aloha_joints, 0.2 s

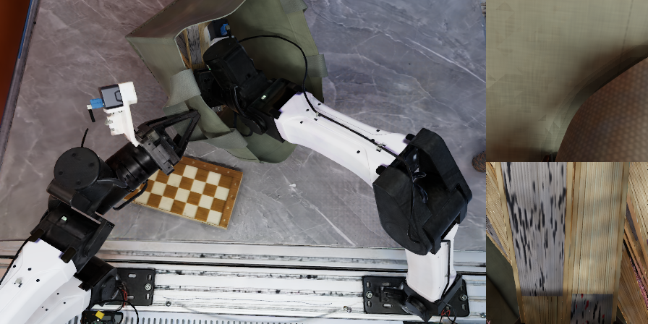R joints 48 120 92 -11 5 28, 402 113 124, 59 51 -63, 40 -86 -32, 50. L joints -26 43 22 20 19 -50, 254 118 252, 71 -70 -2, -44 -46 77, 18. Camera -2 22 817, 31 2 -95, 3 -100 -1
[-0.453, 0.755, 0.384, 0.346, 0.326, -0.866, 0.19, 0.839, 2.093, 1.601, -0.201, 0.082, 0.492, 0.53]

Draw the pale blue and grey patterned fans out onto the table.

[-0.456, 0.757, 0.386, 0.341, 0.333, -0.877, 0.00, 0.854, 1.937, 1.552, -0.357, 0.116, 0.650, 0.09]
